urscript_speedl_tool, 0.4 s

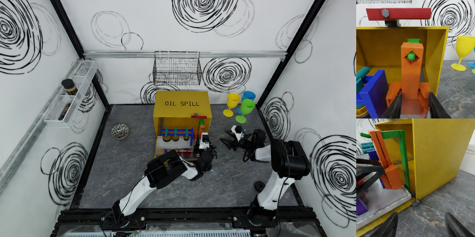R 285 797 527, -79 21 58, 59 0 81, 65. L 144 774 507, -1 0 100, 100 0 1, 36. Camera 901, 1 77 64, 100 -1 0

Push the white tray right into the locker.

speedl(in_tool([0.000, 0.000, 0.000, 0.00, 0.00, 0.00]), a=5) # right
rq_move(70) # right
speedl(in_tool([0.001, 0.000, -0.086, 0.01, 0.00, -0.01]), a=5) # left
rq_move(155) # left
